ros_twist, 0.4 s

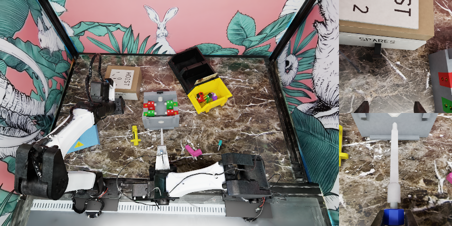R 107 38 72, 76 6 -65, 7 -100 0, 21. L 343 249 108, 56 -13 -82, -1 -99 15, 50. Camera -97 6 875, 47 1 -88, 2 -100 0

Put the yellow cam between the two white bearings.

right_twist: {linear: {x: 0.000, y: 0.000, z: 0.000}, angular: {x: 0.00, y: 0.00, z: 0.00}}
right_gripper: {position: 0.000}
left_twist: {linear: {x: -0.120, y: -0.050, z: 0.009}, angular: {x: -0.23, y: 0.29, z: 0.03}}
left_gripper: {position: 0.043}
